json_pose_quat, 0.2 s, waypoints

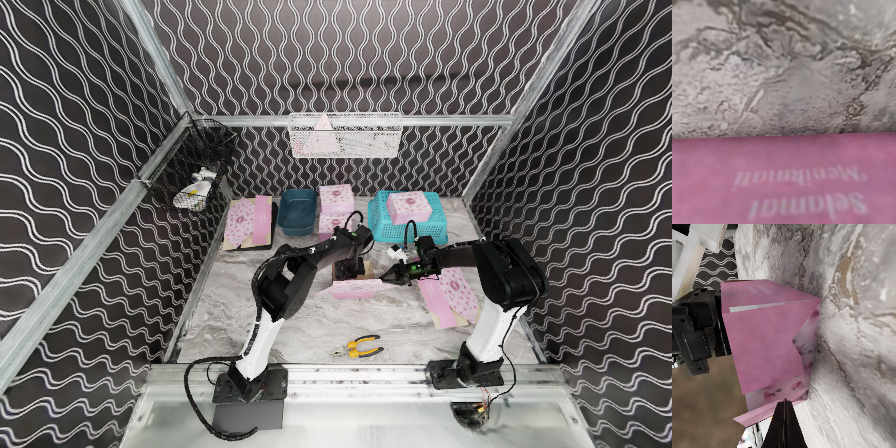R 289 -114 46, -4 92 -39, 2 -39 -92, 0. L 315 1 15, 0 -8 -100, 2 -100 8, 0. Camera -60 72 799, 63 -3 -78, -5 -100 0
{"right": {"position": [0.289, -0.114, 0.046], "rotation": [0.551, -0.834, -0.020, 0.013], "gripper": 0.000}, "left": {"position": [0.315, 0.001, 0.015], "rotation": [0.038, 0.999, 0.010, 0.000], "gripper": 0.000}}

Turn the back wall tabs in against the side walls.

{"right": {"position": [0.293, -0.092, 0.050], "rotation": [0.551, -0.833, -0.037, 0.035]}, "left": {"position": [0.315, 0.001, 0.011], "rotation": [0.034, 0.999, 0.009, -0.004]}}
